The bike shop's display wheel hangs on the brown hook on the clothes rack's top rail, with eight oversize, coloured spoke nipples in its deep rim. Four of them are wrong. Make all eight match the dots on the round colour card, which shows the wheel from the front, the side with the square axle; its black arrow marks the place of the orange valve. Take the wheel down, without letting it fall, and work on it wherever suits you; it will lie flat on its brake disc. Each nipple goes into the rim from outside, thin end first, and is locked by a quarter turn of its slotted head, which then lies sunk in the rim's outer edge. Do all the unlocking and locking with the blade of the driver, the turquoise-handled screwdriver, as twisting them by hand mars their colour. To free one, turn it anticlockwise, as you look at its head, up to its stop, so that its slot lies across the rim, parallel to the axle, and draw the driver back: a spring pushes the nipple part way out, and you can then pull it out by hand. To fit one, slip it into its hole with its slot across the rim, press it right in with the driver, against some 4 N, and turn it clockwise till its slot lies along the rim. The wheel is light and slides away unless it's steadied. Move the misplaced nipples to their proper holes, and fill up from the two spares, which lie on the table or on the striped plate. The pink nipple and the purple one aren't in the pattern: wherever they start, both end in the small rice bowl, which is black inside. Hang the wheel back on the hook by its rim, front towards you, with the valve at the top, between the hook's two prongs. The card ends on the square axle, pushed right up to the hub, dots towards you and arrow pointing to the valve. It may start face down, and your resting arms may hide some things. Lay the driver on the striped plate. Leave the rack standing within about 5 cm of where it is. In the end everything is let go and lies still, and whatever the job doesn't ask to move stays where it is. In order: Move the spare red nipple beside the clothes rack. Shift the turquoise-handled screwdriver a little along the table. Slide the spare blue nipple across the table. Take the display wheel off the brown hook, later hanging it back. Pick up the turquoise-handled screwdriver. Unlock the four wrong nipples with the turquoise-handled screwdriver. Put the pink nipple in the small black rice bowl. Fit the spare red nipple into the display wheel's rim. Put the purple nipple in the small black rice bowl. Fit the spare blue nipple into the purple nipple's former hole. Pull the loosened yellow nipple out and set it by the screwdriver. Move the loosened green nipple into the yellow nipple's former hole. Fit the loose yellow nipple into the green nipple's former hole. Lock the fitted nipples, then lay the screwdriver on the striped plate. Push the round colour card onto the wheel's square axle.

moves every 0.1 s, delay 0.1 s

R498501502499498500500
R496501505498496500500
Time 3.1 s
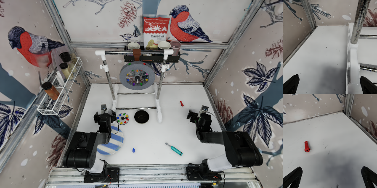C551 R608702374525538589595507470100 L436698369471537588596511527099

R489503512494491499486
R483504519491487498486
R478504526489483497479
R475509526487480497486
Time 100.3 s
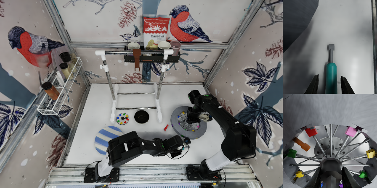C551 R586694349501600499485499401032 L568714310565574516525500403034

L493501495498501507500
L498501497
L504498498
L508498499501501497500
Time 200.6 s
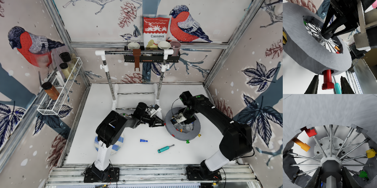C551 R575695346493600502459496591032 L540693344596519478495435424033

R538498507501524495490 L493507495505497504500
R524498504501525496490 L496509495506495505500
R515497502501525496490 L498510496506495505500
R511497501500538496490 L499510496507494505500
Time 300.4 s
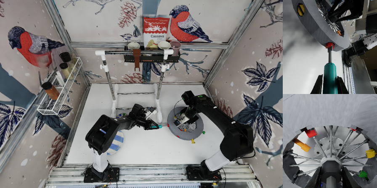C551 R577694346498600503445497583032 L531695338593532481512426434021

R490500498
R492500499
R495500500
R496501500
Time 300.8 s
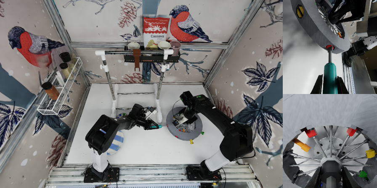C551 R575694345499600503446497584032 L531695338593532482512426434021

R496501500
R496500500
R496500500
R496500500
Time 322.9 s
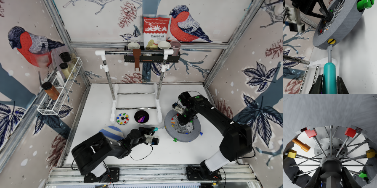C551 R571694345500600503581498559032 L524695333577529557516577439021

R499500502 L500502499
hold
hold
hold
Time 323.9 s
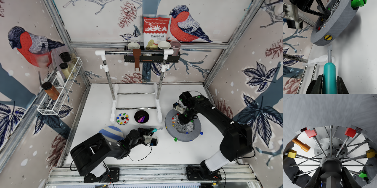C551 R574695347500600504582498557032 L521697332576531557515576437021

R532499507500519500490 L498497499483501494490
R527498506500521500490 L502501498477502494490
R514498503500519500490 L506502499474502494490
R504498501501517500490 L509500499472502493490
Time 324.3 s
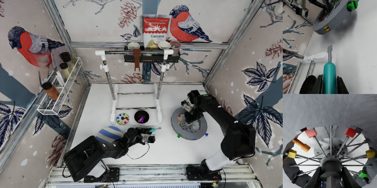C551 R585695349501600503592497539032 L519696332578537551520563425021

R499498500501522501490 L509499498472502493490
R499498500500529501490 L509500497471502493490
R498498500500535501490 L509500497471502493490
R499497500500538501490 L509499497471502492490
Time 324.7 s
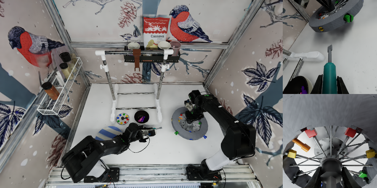C551 R585695350502600503599498517032 L521696333580543541524539411021

R499497500501533501490 L509499497471502492490
R499497500501526501490 L509501497470503493490
R499498500501517501490 L509502497470503493490
R498498500501510501490 L508502497470503493490
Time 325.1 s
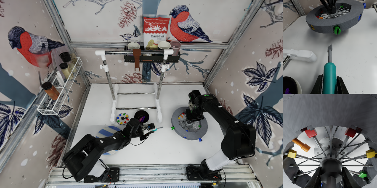C551 R585695350502600502600498490032 L523695333584546529526512404021

R498497500501506501490 L508501496470503493490
R498497500501504500490 L509500496470503493490
R498497500 L509499496471503493490
R498497500 L509499496471503492490
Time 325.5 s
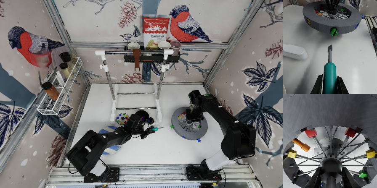C551 R585695350502600502599498486032 L525696333587547516526484405021

R498497500 L508499496471503492490
R498497500 L508498497471503492490
R498497500 L509496498471503492490
R499497500 L509495498471503492490
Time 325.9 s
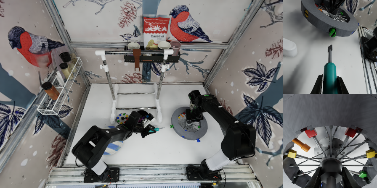C551 R585695350502600502599498485032 L526696333590543504525457413021

L509495498472503492490
L508496498472502492490
L510495499480502493490
L511493502488502494490
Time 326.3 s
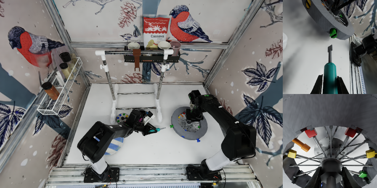C551 R585694350502600503599498485032 L528697333592538493523433429021

L512491504495503495490
L510491504499503496490
L507493502500503497490
L505496501501503498490
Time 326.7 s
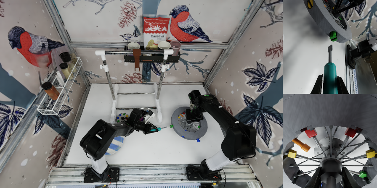C551 R585694350502600503599498485032 L529696334593536492522429433021

L505496501501503498490
L504496501501503498490
L504497501501503498490
L503498500501502498490
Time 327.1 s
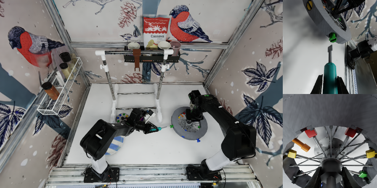C551 R585694350502600503599498485032 L530695334593535491520429433021

hold
hold
hold
hold
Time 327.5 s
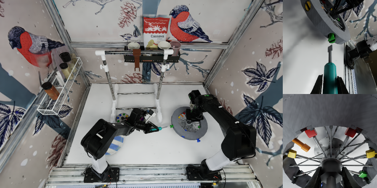C551 R585694350502600503599498485032 L530695334594534490519429432021

hold
hold
hold
R497500500
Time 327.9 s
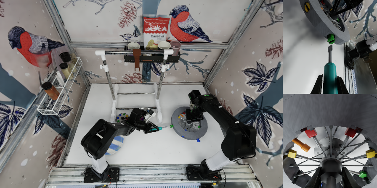C551 R585694350502600503599498485032 L530695335594533490518429432021

R494501499500501501490
R494500499
R493501499500502500490
R492501499500503500490
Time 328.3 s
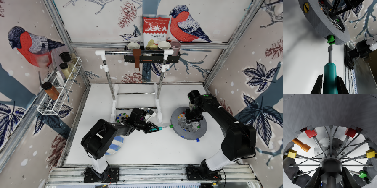C551 R584694350502600503599498485032 L531695334594533490518429432021

R493501499500503500490
R496501499
hold
hold
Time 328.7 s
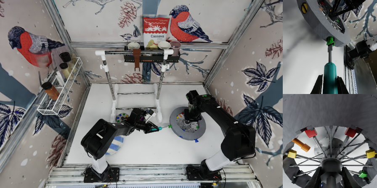C551 R582694349502600503599498484032 L531695334594533490518429432021

hold
hold
hold
hold
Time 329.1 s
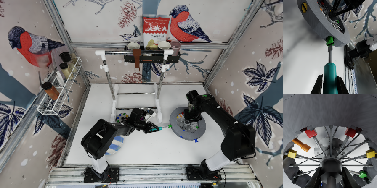C551 R582694349502600503598498483032 L531695334594533490518429432021

hold
R499501500
R498501500
R495501499
R492501498
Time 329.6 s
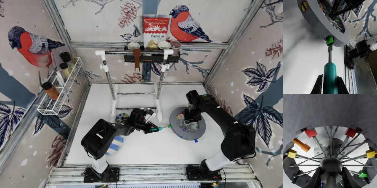C551 R581694349502600503598498482032 L530695334594534490518429432021

R490501498
R489501497
R489501497499502500490
R490501497
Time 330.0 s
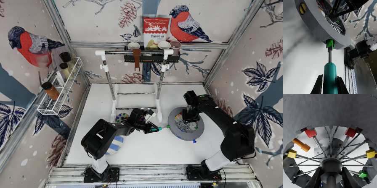C551 R579694349503600503598497483032 L530695334594534490518429432021

R491501497
R489501497
R487501497
R486501497
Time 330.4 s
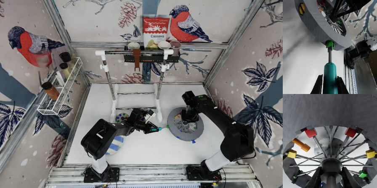C551 R578694348505600503598496481032 L530695334594534490519429432021

R484501497499501503490 L501499501
R485501498499501504490 L501498502
R487501498499501504490 L501498502
R489501499499501504490 L501498501
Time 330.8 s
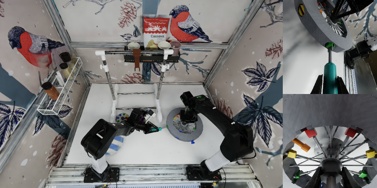C551 R576694347506600503598495480032 L530696334593534490519429432021

R490501500499500504490 L501498501
R490501500500500504490 L501498501
R490501500500500504490 L501498501
R491501500500500504490 L501498501
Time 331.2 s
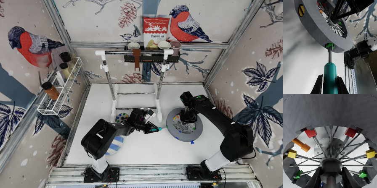C551 R576694347506600503598495480032 L530696334593534490519429432021

R493501500499500504490 L501498501
R494501500499499504490 L501498501
R495501500499499503490 L501498501
R495501500499499503490
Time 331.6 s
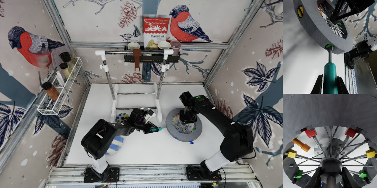C551 R575694347505600502598496480032 L530695334594534490519429432021

R496501500
R497501500
R497501500
R498501500
